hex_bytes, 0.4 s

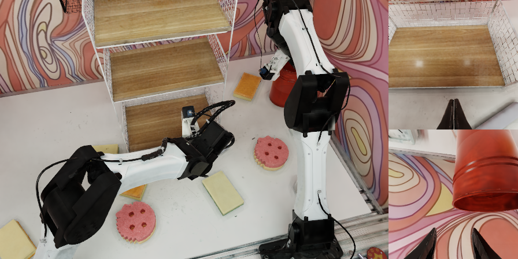R 323 575 674, 63 74 22, -34 1 94, 43. L -22 708 483, -18 60 78, 98 2 20, 3. Camera 789, 0 81 59, 100 1 0

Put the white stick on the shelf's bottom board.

8008008008008008008DF7978427A05EC7D29BD99B
